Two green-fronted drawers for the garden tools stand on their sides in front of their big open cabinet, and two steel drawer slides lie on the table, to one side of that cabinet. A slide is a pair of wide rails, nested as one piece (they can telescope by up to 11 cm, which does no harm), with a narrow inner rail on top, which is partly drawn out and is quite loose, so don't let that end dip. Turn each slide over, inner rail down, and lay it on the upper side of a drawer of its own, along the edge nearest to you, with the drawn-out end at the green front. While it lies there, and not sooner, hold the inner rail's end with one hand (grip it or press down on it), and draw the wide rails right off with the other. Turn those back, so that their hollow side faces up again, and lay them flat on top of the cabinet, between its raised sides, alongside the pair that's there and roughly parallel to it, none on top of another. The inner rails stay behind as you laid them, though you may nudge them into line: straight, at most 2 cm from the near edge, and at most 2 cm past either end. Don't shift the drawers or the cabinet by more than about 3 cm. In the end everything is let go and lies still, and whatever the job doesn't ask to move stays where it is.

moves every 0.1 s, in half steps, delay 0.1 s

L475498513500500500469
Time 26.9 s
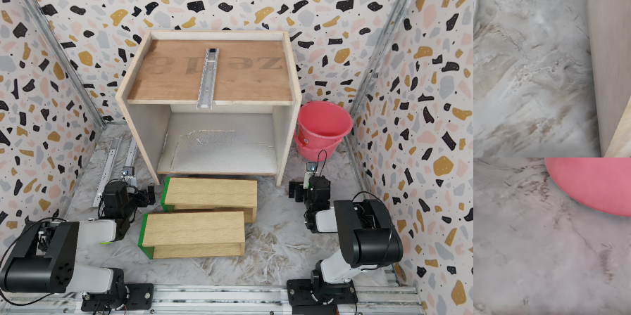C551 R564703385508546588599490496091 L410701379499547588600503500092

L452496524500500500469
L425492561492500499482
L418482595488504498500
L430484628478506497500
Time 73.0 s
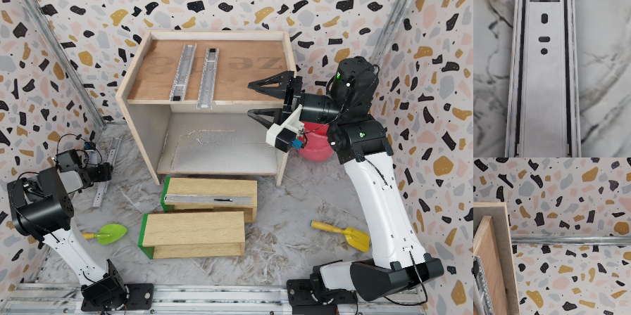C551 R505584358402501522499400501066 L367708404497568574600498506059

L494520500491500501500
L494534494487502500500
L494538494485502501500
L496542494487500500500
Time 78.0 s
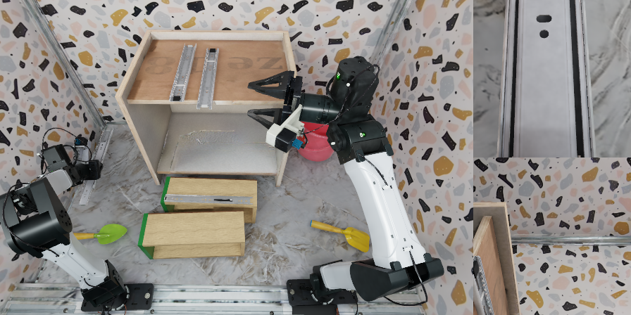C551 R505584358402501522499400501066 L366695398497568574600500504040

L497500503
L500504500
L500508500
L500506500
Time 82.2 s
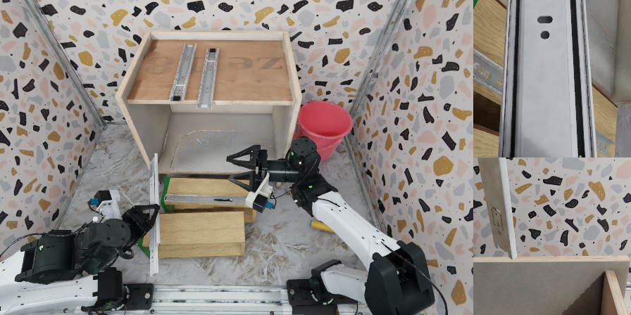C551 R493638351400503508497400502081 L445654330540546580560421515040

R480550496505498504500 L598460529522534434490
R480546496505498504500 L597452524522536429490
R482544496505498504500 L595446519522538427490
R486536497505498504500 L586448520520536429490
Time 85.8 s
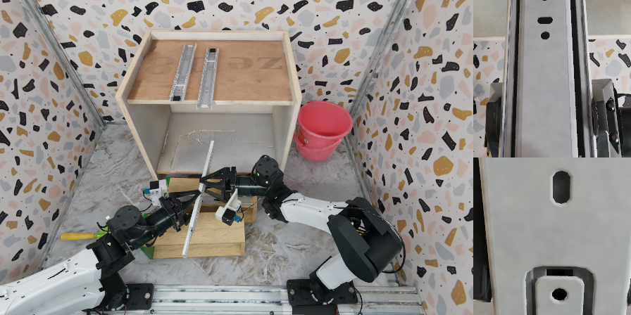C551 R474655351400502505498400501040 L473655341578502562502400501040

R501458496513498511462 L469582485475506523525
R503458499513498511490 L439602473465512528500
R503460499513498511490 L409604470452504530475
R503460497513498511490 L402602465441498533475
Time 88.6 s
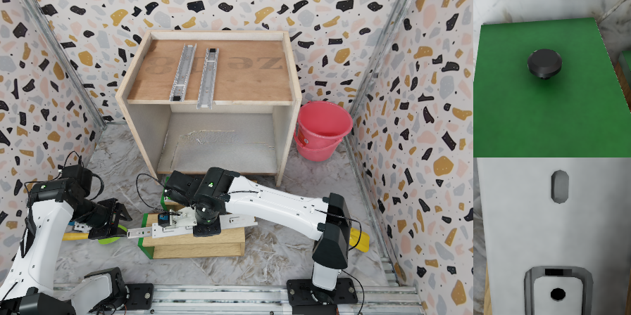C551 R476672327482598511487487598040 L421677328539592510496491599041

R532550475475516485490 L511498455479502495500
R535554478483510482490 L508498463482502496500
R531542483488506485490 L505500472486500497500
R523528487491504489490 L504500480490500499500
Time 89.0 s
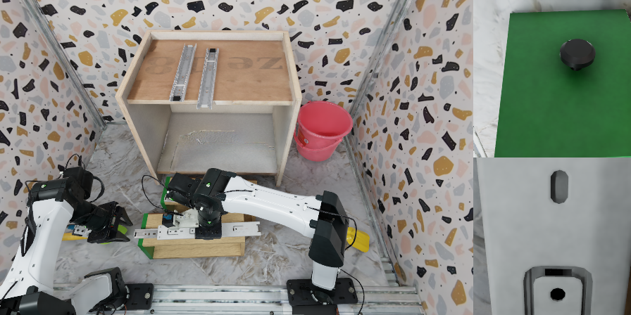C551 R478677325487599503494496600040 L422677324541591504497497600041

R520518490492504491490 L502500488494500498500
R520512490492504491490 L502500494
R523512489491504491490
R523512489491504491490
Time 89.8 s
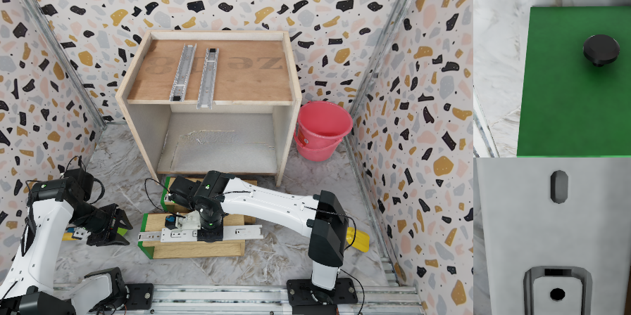C551 R480680324490599500496500600040 L422676322542591500497501600041

R503500497
hold
hold
hold
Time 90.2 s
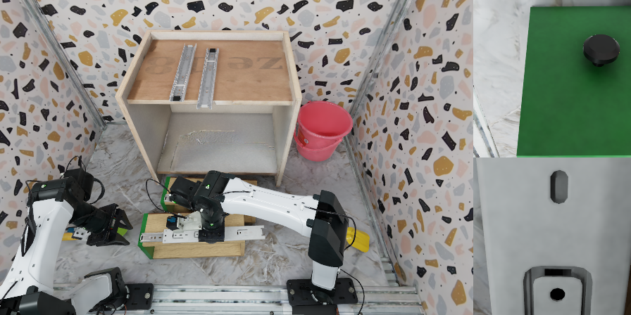C551 R481680324491600499496500600040 L422676322542591500497501600041

R497504501
R497510503
R497510503
R495514503
R491516503
R490514505
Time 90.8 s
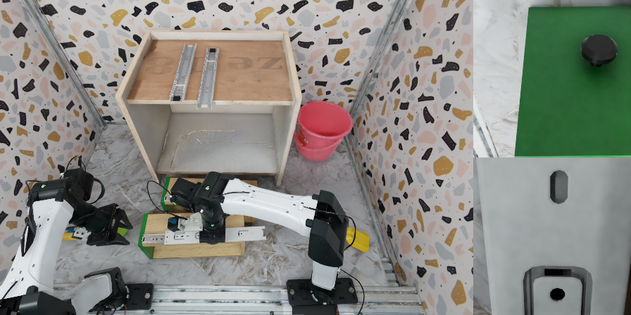C551 R482682323493600499496501600040 L422676322542591501497501600041

R490514505503500505490
R487516506502500507490
R488514504503500505490
R492516504
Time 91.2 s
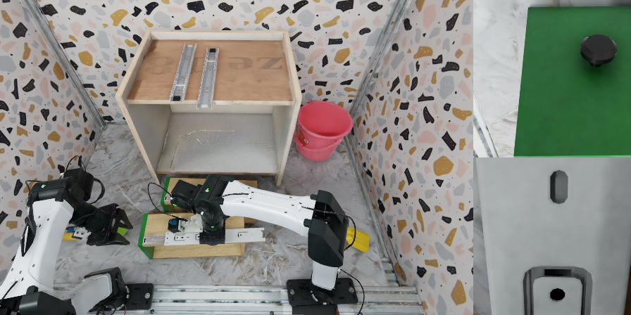C551 R481684323492600498496501600040 L422676322542591501497500600041

R500500500500500500490
hold
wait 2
R500500500500500500514 L515502499
R500500500500500500510 L530504498
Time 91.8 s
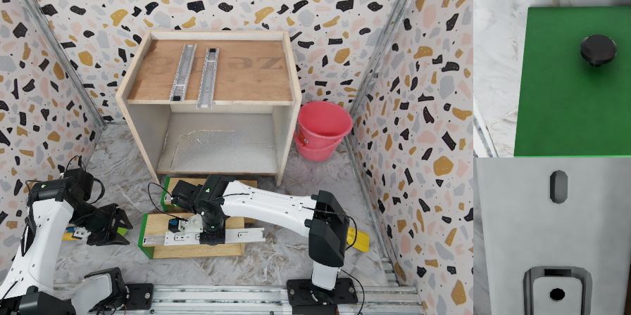C551 R481684323492600499496501600040 L422676322542591501497500600041

R500500500500500500509 L556508496
L573510495500494500500
R499504502 L564516498500488500500
R499506502 L546520507498482499500
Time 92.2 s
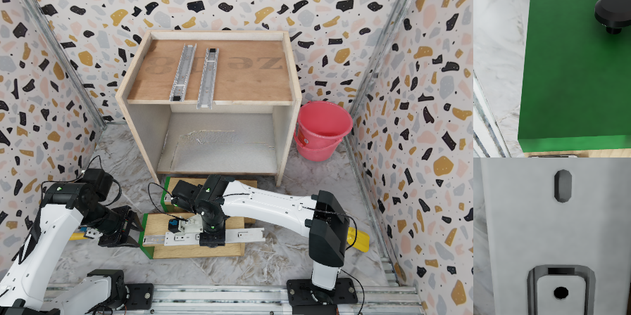C551 R481684323491600498496502600050 L432678320542591498504500600041

R499506502 L523526512498480499500
R499506502 L511528512500484500500
R499506502 L505522510502490501500
R499506502 L502514507504494501500
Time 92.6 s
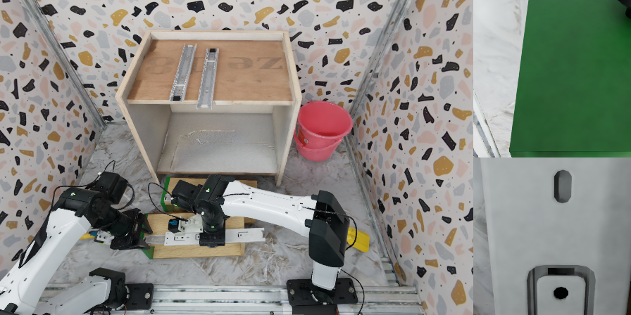C551 R481684323491600498496502600050 L436682320542591499498502600041

R501506504 L501508509
R501506504 L500506506
R501506504502500501460 L498504506501498503460
R501506504502500501460 L499504504501498503460
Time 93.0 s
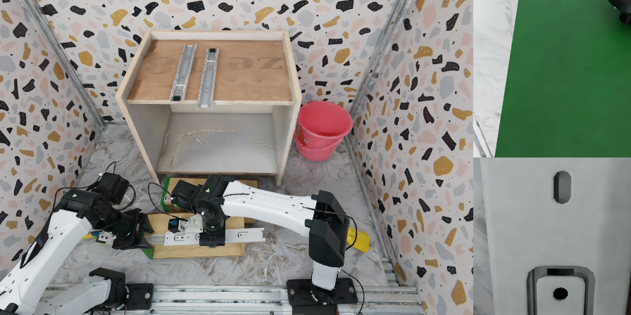C551 R481684323491600499496501600045 L436682321543591501497501600032

R502506501500500500462 L497504501501498503478
R502506501500500500462 L497502501501498503478
R502504501500500500462 L497504501501498503478
R504498501 L497504501
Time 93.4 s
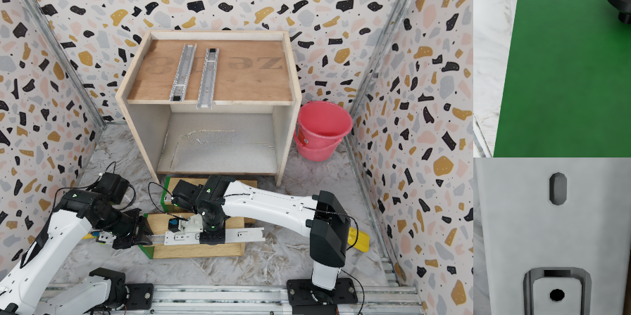C551 R481684324490600499496500600040 L436682322543590501497501600023

R506492502501498503490 L497504501
R527492503 L497504501
R546492503 L497504501
R568494504
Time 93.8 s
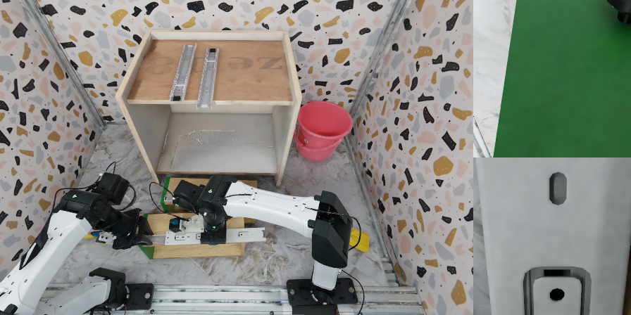C551 R483684324490599500497500600040 L436682322542591501497500600023

R579492503
R585494503500496500490
R588494502
R586494501499494497490
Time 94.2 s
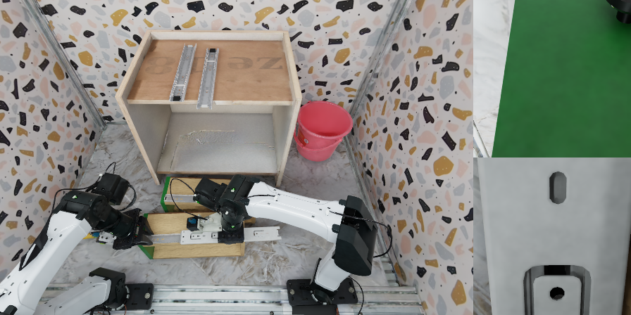C551 R494684324488599500496499600040 L436682322543590502496500600023

R587494499499494497490
R589494498497494495490
R594494498497494495490
R598494497497494495490 L496500499
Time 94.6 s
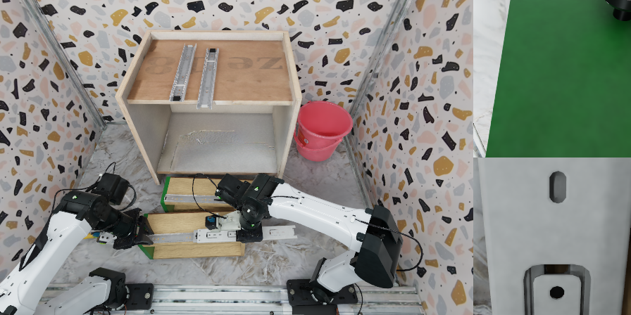C551 R504684325487599500496499600040 L437682322543590502496499600023

R597494494498494493490 L497500497
R594494491498492493490 L497500497
R594492491497492495490 L497500495
R594492491497492495490 L497500495
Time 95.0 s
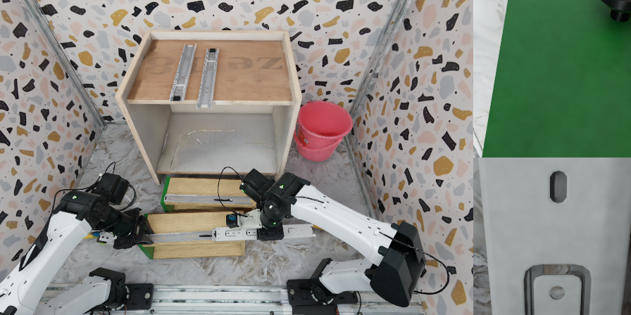C551 R520684326487599500496499600040 L437682322543590503495499600023

R592492491497490495490 L497500495
R588494489497488495490 L497500497
R586494489499486496490 L497500495
R586492489499486497490 L497500495
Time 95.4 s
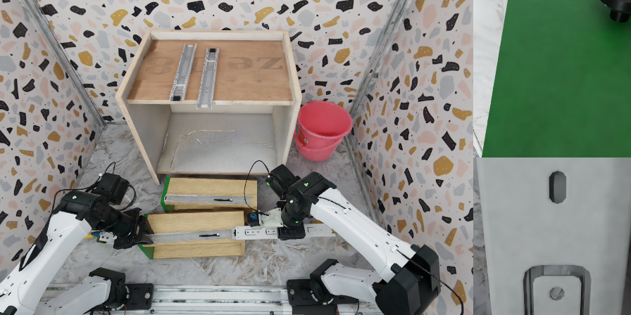C551 R534684327489599500497500600040 L437682322543590503495499600023

R584492488499484497490 L497500495
R582492487499482497490 L497500497
R579492484496480499490
R577492484496480499490
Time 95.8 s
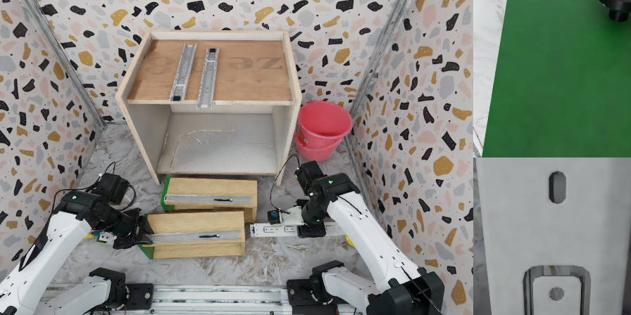C551 R548684329489599502499498600040 L437682322543590503496499600023

R575492483496482499490
R565494482496484501490
R559496482494486500490
R540496482494488500490
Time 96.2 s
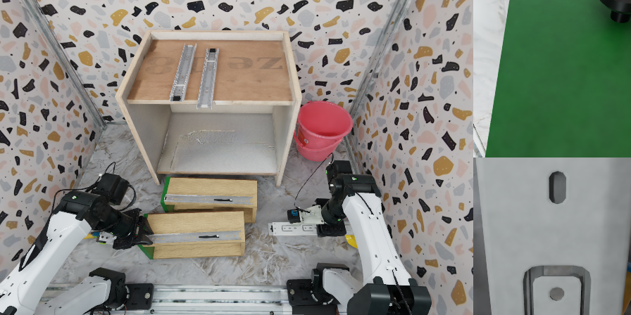C551 R561684329490599503500497600040 L436682322542590503496499600023

R525496481491492501490
R510494482493492502490
R502492482493492502490
R497492482496494501490
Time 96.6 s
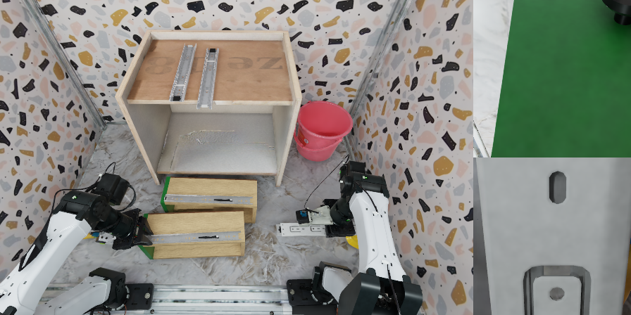C551 R566684329490600502499498600040 L436683322542591502496499600023

R496492482494494500490
R497492482493496502490
R497492482493496502490
R497492484
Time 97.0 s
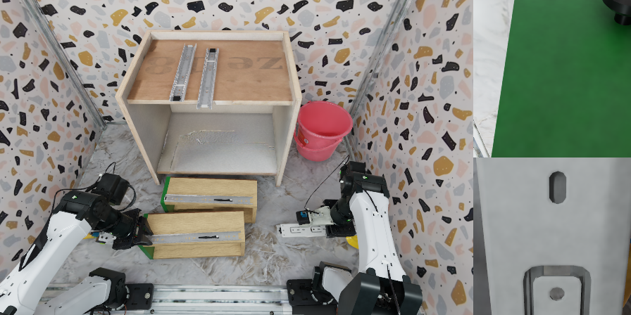C551 R566684328490600501498499600040 L436683322542591502496500600023

R497492491
R499492497
R499492502
R501494504
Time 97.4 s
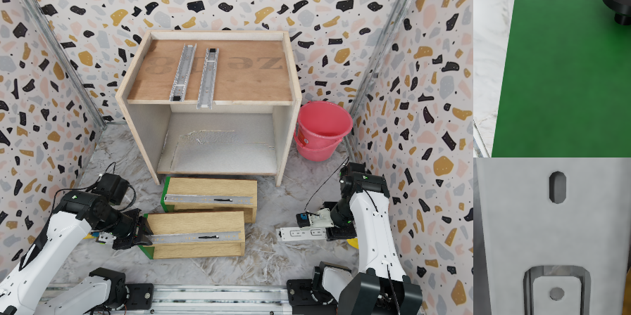C551 R565684326490599497496502600040 L436683322542591502496500600023

R501496504
hold
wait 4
L502500501500500500520
L502500501500500500520
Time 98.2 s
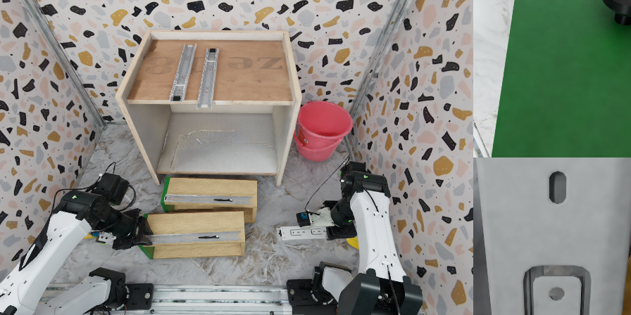C551 R565683327490599498496501600040 L436683322542591502496500600023

L502500501500500500518
L506498508
L506498508
L506498508
R496472501504502501490 L504492508
R492444499 L503488509
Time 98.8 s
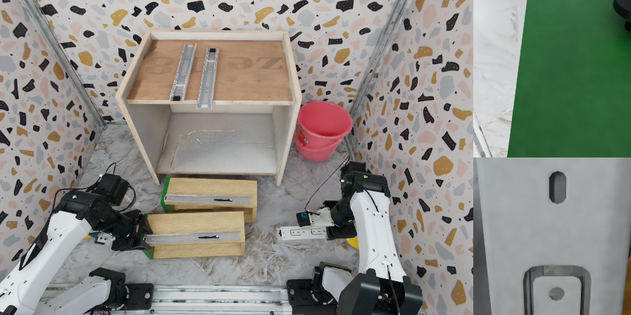C551 R565683327490599498496501600040 L436683321541591500496501600041

R475406523528498503490 L501472509
R459386539549494506490 L499456508
R442374552566490510490 L504438508510504495500
R438368559574490512490 L507430504513506494500
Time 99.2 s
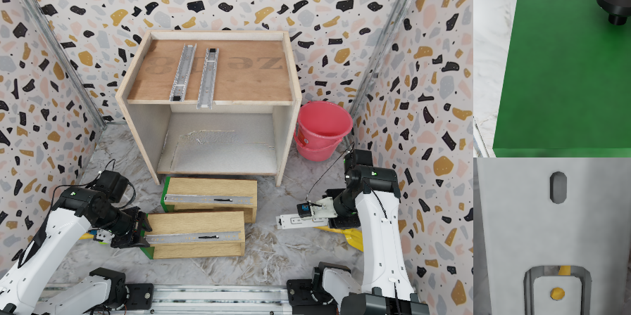C551 R564670331492599513493487599040 L435681322540592501496500600041

R436362565577490515490 L514422509523510495540
R438354578581490517490 L519416513531516496540
R438344585587490518490 L529408520541520497524
R438334591592490522490 L533404528547520497500
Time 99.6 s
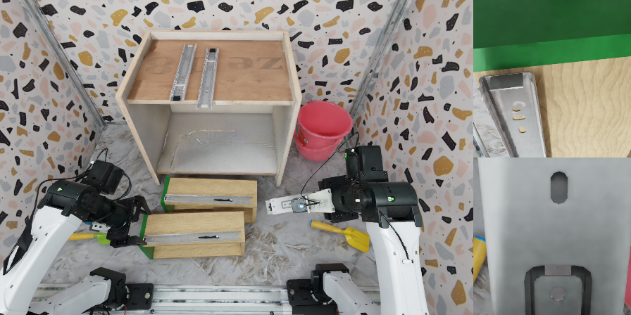C551 R553646337484584551484446583040 L437668325540591511501488599081

R439320587595492524490 L537400534552520494500
R442306586599492527490 L537398540555518493500
R441294582602492530490 L540394545558516492500
R443284576604492535490 L541390547558514490500
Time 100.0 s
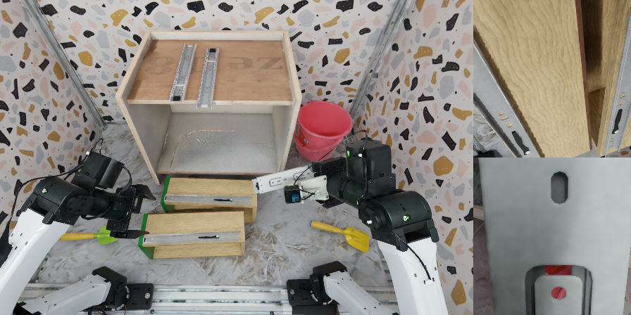C551 R543627345470559575482419556040 L442655328542587526513466593083

R444278566606490537490 L543388548559514488500
R446272556606490542490 L543384548559512486500
R444286549600486542490 L544382546560512484500
R440300541594480540490 L545380547560512484500
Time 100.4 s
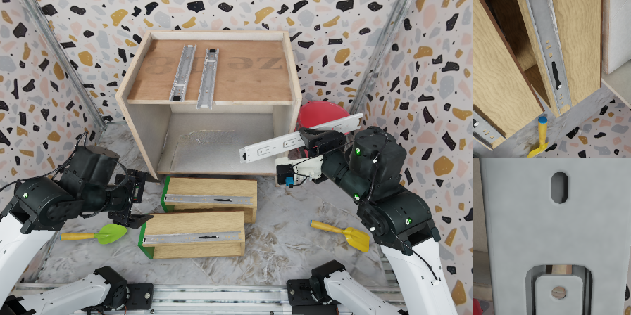C551 R535606351459526587489403524040 L447642333547578542518445582083

R432326539578472537490 L545374547560514484500
R419348534568464531490 L546370545563514483500
R407378526552454526490 L545366542563514481500
R401394518541446522490 L544362538564514479500
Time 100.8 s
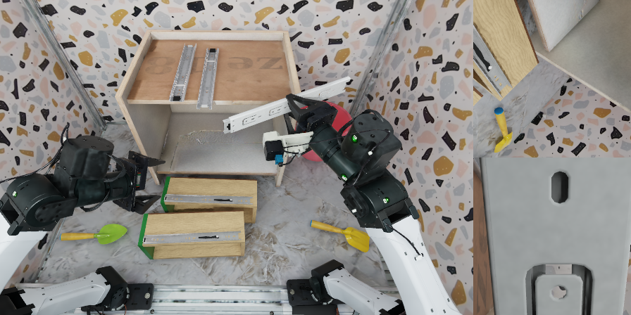C551 R524588361446494584501400493040 L454627339554562557519425563083

R398410508528438516490 L541356535565514477500
R396420501520432511490 L540350532567514476500
R396434495514428503490 L539346528568514474500
R397448493509428499490 L537342523568514472500
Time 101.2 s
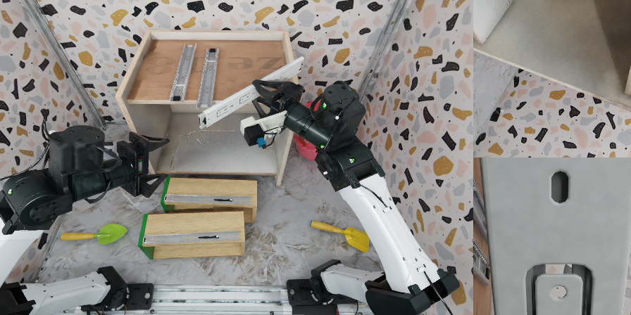C551 R506586370424494565503400495040 L459612344561543567516411543083

R411462495506438496490 L534342518569512470500
R424478500504448493490 L530342512567512470500
R448480499508464496490 L523362506558510473500
R465476499511476499490 L516382501550510477500
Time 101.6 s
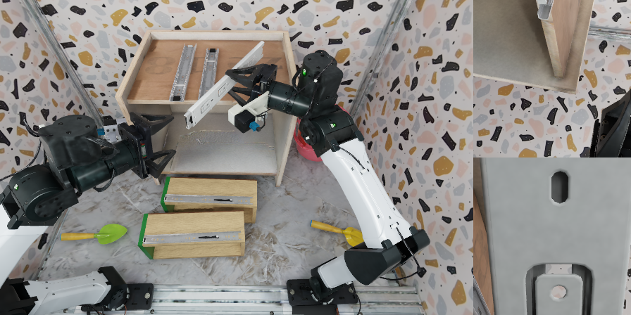C551 R493583373409499541500400499040 L465599348566522572510403521083

R479480493510484501490 L526404485538508481500
R488482492508490503490 L542422476530508485500
R492482493509494503490 L561436470525506489500
R493480496509496505490 L563444475520502490500
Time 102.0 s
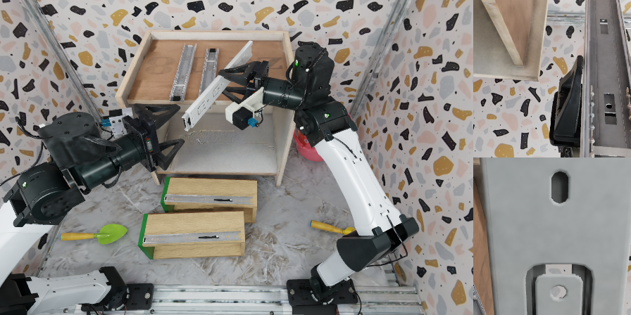C551 R490584374406502535498400501040 L469593348569512571506401511083

R492476497513498506490 L551444492519498487500
R495476503513500506490 L546448503517500487500
R497480509511504506490 L540454518516504489500
R497480509511504506490 L533456526514508490500
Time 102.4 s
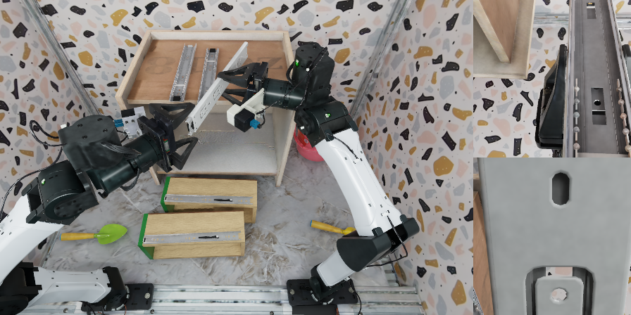C551 R490584372405503531498400502040 L478590347567508574505400507083

R494490511507504504490 L526460523513510492500
R493496508503502503490 L516466516513510494500
R496494501 L504462499513510492500
R497490497 L503460491513510492500
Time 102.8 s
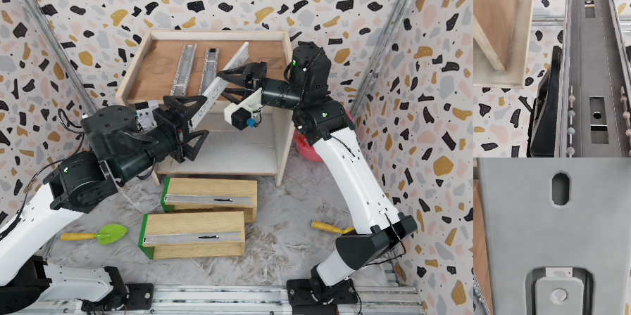C551 R489585374406503534497400502040 L483591353567509574505400507083

R499490497 L503460491513508492500
R499490496 L501460492513508492500
R499490497 L501460492513508492500
R499490497 L501460492513508492500
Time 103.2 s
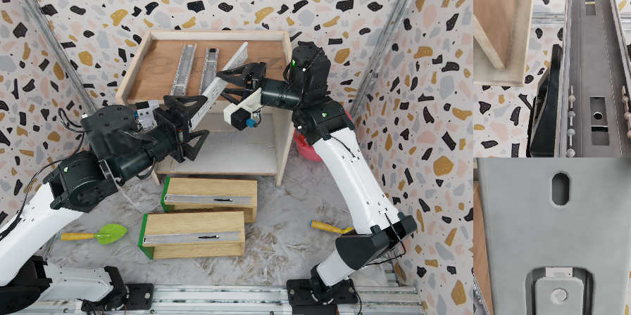C551 R489585374406503533497400502040 L483591353568509573505400507083

R499492497 L501462492513506492500
R499496497 L498468493511504493500
L497478495506502496500
L497486497
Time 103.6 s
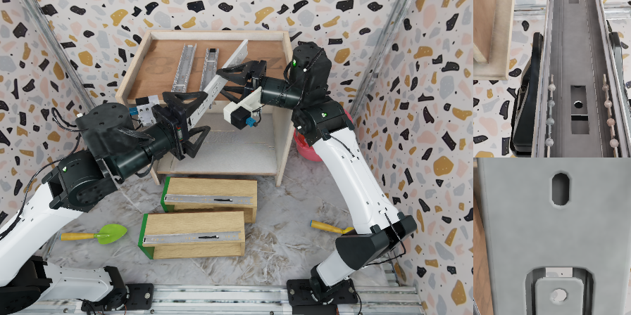C551 R489584374406501534499400500040 L483588352570504571503400503083

L496494499
R501498496
R501500496 L499508502
R501498496 L499508502
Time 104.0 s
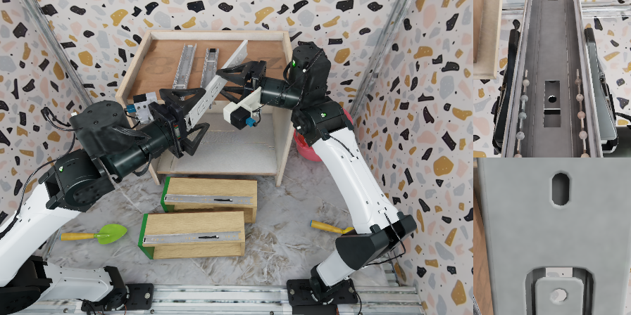C551 R489584374406501533499400500040 L483585351571501571501400501083

L500508500
L500508500
L500508500
L502506501
L500506500
L500506500
L500506500
L500504500
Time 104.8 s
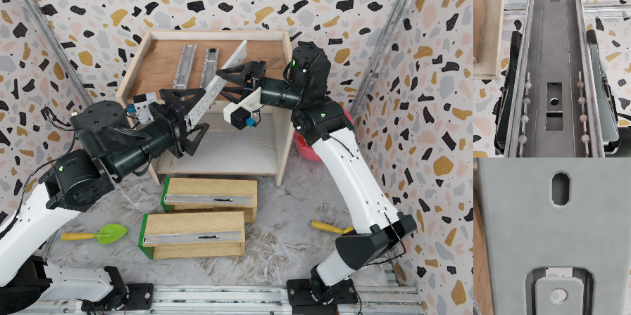C551 R489584374406501533499400500040 L483585352570502571502400501083

hold
hold
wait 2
L491500501501500498483
L482500504500498500483
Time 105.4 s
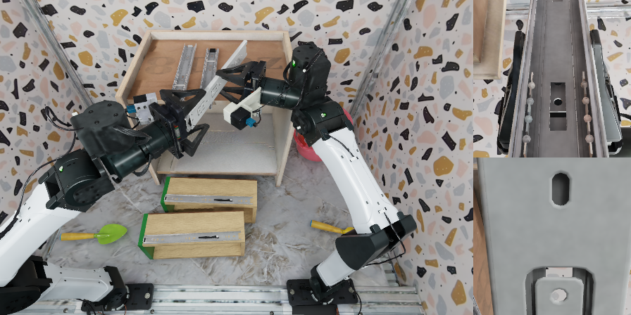C551 R489584374406501533499400500040 L483586351570503571502400502083

L482498503501500498460
L485494499501500498460
L494494494501502498460
R501496498 L497504497499502502461
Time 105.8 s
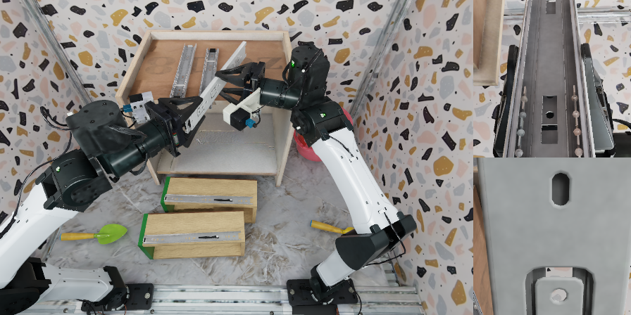C551 R488585374405502532498400501040 L481585352570501572501400501040

R501496498 L497504497499502502461
R501496498 L497504497499502502461
R499512504494500498490 L491474491507502492490
R496530507487500494490 L484444486514502484490
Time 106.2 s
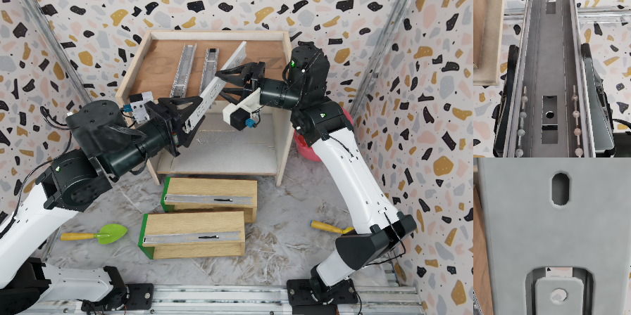C551 R488585374405502532498400501040 L481585352570501572501400501040

R497528508489500494528 L484444486514500484490
R497528508489500494528 L485446487513500485490
R497528508489500494525 L485446487513500485490
R497530509489500494500 L487446487514500484490
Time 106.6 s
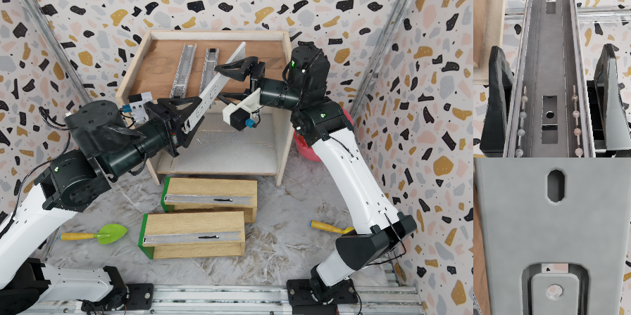C551 R488585373405502533498400501066 L481585352570502572501400501040

R496532511487500494500 L487444489514500484490
R496532511487500494500 L487444489514500484490
R519526475489496496500 L489446490514500484490
R542518436492494497500 L492450491513500485490
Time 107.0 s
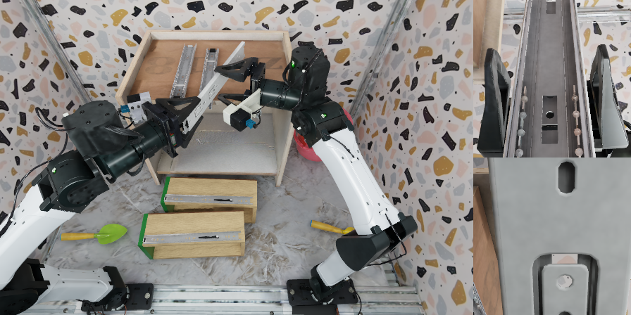C551 R489585373405503532498400502066 L480585352570501572501400501040

R578512400496490499500 L494458494513500487490
R598506377499486502500 L489458501511498487490
R614514393503484503500 L485474506513496500490
R617532415502484501500 L487496513514494515490
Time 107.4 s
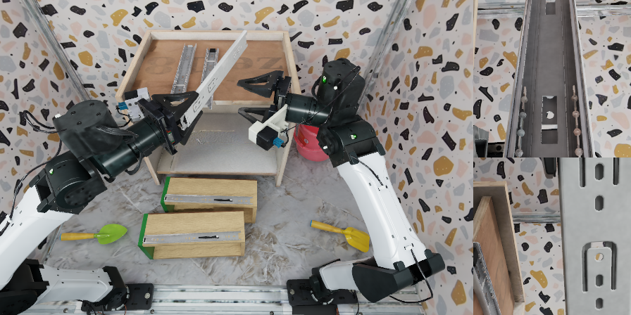C551 R503585358405502532499400501067 L480579351571493570495400496040

R612550455498486499500 L480520527517490537490
R603556482498488499500 L473536542522486554490
R577548498498492499500 L463546559525480570490
R553536505498494499500 L464560570523478582490
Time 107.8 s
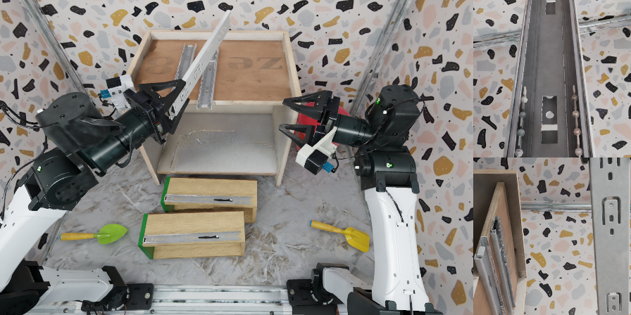C551 R524590351406500535499400499067 L472575355565491576506402483040

R522522503498494499500 L468572578521476589490
R508516503500494500500 L467578580516476592490
R503516505 L463580580513474593490
R503514509 L456574580511472592490
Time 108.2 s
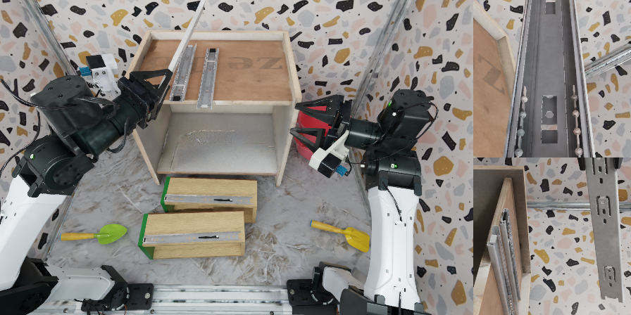C551 R529592351406500533499400498067 L463577366553498585542414472040

R503512509 L452570581509470592490
R503512509 L447566582508468589490
R503512509493500502500 L443564582506466590490
R501508509 L441564582504464590490
